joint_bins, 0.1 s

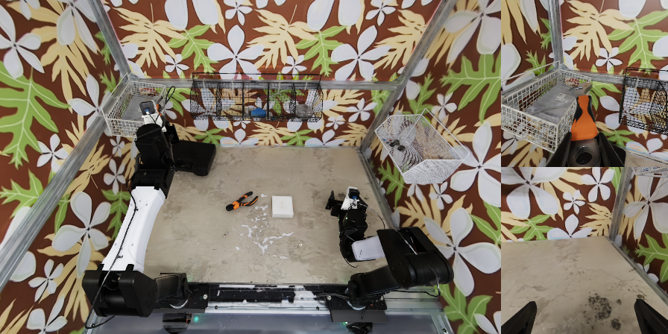R joints 5 86 8 70 20 0, 345 -325 130, 96 -24 -14, -24 -97 5, 95. L joints -1 74 75 0 -20 0, 425 356 448, 95 32 0, 32 -95 -1, 27. Camera -116 60 885, 63 0 -78, 1 -100 0

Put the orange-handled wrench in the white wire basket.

128 128 128 128 128 128 255 136 136 137 126 137 128 45
